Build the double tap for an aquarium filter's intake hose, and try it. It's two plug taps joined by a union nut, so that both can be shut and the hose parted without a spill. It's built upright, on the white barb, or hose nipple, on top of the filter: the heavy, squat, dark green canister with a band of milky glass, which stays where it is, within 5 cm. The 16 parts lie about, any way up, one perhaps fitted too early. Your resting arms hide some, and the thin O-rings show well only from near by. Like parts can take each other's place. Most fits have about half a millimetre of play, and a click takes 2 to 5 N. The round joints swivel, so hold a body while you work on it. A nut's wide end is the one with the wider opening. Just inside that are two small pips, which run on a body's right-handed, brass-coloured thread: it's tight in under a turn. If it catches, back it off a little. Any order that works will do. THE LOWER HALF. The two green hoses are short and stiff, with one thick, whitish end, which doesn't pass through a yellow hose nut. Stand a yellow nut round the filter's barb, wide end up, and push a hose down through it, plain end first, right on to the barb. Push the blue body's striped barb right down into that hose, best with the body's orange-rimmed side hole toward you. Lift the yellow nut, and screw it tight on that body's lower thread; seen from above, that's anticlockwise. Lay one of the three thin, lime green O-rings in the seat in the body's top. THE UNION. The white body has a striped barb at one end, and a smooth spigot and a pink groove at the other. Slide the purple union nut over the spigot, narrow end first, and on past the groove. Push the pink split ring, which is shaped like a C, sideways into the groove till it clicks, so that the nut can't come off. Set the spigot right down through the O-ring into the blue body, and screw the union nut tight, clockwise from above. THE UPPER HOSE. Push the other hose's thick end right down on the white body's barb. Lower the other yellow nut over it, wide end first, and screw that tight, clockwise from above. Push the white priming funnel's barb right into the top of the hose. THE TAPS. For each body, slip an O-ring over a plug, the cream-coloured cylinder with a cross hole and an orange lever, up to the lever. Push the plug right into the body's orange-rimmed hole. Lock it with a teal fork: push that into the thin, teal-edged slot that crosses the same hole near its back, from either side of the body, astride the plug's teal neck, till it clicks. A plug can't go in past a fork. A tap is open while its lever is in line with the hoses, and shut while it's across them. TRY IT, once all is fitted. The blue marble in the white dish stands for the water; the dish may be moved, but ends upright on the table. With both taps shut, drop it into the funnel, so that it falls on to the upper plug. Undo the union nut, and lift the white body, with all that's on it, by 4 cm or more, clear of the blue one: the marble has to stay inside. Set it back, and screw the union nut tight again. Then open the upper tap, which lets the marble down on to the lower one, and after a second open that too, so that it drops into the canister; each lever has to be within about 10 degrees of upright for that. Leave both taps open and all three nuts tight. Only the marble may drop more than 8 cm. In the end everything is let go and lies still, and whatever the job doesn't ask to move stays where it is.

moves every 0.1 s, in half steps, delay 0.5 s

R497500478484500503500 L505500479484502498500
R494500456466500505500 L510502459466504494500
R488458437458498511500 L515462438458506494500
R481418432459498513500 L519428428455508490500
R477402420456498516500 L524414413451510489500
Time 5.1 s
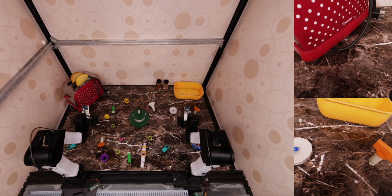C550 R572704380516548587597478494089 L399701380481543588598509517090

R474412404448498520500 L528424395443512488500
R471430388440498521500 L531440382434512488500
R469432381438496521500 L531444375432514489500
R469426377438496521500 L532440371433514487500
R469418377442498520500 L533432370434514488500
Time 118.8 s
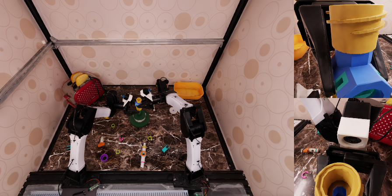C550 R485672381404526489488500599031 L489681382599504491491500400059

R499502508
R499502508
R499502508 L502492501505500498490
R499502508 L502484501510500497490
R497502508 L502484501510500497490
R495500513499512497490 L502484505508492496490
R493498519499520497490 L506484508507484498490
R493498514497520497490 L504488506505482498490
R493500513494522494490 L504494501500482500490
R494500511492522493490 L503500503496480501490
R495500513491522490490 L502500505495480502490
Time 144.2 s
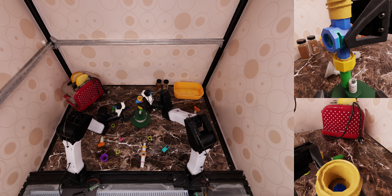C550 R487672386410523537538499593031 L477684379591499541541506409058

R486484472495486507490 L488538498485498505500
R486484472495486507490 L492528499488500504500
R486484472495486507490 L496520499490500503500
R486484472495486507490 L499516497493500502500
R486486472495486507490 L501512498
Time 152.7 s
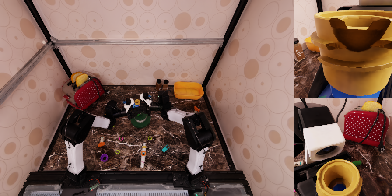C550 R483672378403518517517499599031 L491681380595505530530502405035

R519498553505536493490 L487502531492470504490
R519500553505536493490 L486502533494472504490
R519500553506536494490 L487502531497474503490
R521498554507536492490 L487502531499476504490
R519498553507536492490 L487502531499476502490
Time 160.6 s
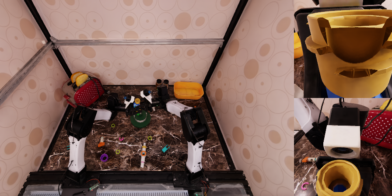C550 R482672379402518496497504600031 L492681380600505499499498400035

R507496530500536500490 L495486526507464498490
R507498530496532499490 L496492524504470499490
R507498528494530498490 L497498522502472501490
R507500528492530497490 L497502520499474502490
R507500528492530499490 L497502520499476502490
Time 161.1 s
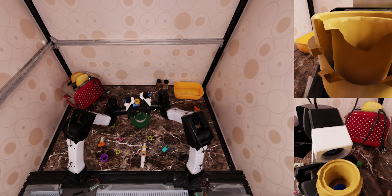C550 R482672379403516517517499598031 L492681381597505523523499403034

R508500530492528499490 L497502522499476502490
R508500530492528499490 L498502523499476502490
R508500530492526499490 L498502523499476502490
R508500530492526499490 L498502523499478502490
R508500530492526499490 L498502523499478502490
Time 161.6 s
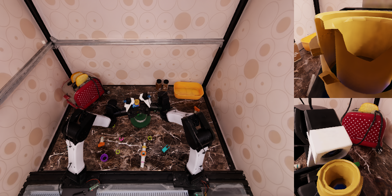C550 R481672379403516520520498598031 L492681381596504527527499404034

R508500530492526499490 L498502523499478502490
R508500530492526499490 L498502523499478502490
R508500530492526499490 L498502523499478502490
R508500530492526499490 L498502523499478502490
R508500530492526499490 L498502523499478502490
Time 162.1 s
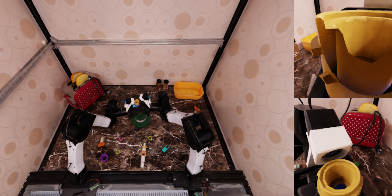C550 R481672378403516521521498598031 L492681381596505527527499404034

R508500530492526499490 L498502523499478502490
R508500530492526499490 L498502523499478502490
R508500520487510500490 L499504510499494502490
R508502507485492501490 L501506498499512502490
R509506499482476502490 L501506492499528502490
R512510491484460503490 L502508484499546502490
R514514479486448504490 L500510475502560501490
R517518464486438504490 L499512466504570501490
R521514452490432505490 L495514460503574499490
R526510443489428507490 L491516459503576499490
R520506467491444507490 L490508473505558498490
R515502493497458508490 L491502490505540498490
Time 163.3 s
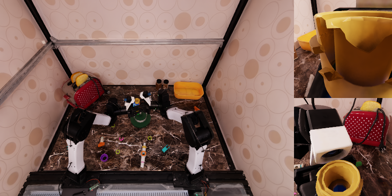C550 R482672381402517513514504599031 L492681382598506521521496402034

R515502495495472507490 L492514497506524496490
R513502492498482506490 L492526499506514496504
R515504486503490503490 L493542495506510494500
R513504486 L493558495506508496490
R512504491 L494572498499506497490
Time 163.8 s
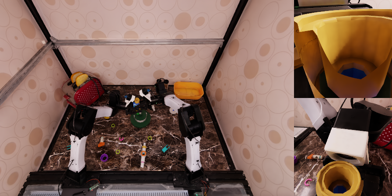C550 R481671380404518481481504598031 L493681380599506485485499401034

R512504496 L493586502493502502490
R511504500492502499490 L492586504490500503535
R510504501490504499490 L494586504490496505535
R509504503492504499490 L491572501488498504522
R507504509 L491528488494504500500
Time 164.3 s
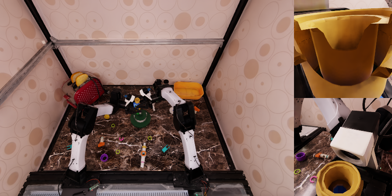C550 R482671380406516470470501595031 L493681379597504477477504403034

R505504510506502496490 L496516482496508499500
R502504511508502494490 L495514479494510498500
R503504510508502494490 L495516479494510498500
R502504511510502497490 L496514482494510500500
R496494528515512499490 L501506492497498497500
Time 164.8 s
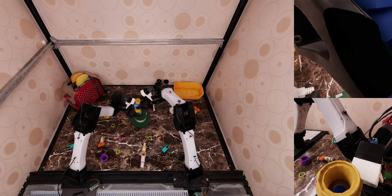C550 R483671378406512469470507595031 L492690382598506482482502402067

R491488544519522500490 L505498504499486497500
R489484551521526501490 L508492513503480497500
R489478551518536502490 L511484523506466496500
R489474545518546504490 L510482525506456496500
R493480533519548500490 L512484515504456495500
